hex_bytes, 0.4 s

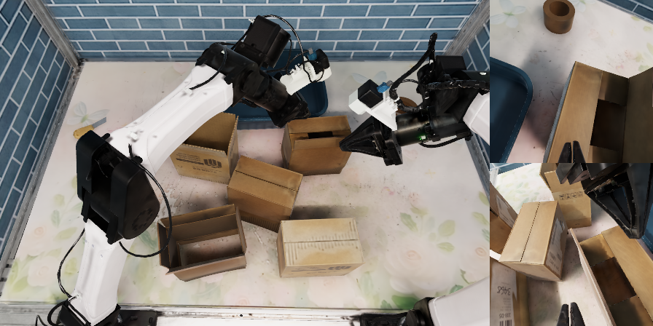R 188 519 321, -82 57 7, 22 20 95, 0. L 115 537 413, 70 70 11, 32 -18 -93, 0. Camera 715, -2 88 48, 100 2 0

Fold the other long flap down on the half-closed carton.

7C283D8368317F8843FFF78B7F58577DD7AF807FFF
